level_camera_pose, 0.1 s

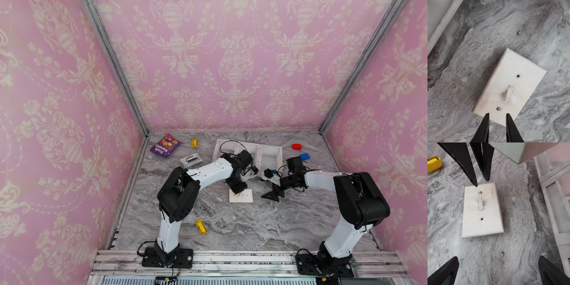R 215 836 426, -80 59 9, 16 6 99, 87. L 90 820 419, 20 98 8, 47 -2 -88, 17. Camera 897, -2 76 65, 100 3 0
R554709357420559509516506599087 L522705355520598508547498412017

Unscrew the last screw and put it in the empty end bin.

R551711355412546511514502599088 L519707353507600504551500414016
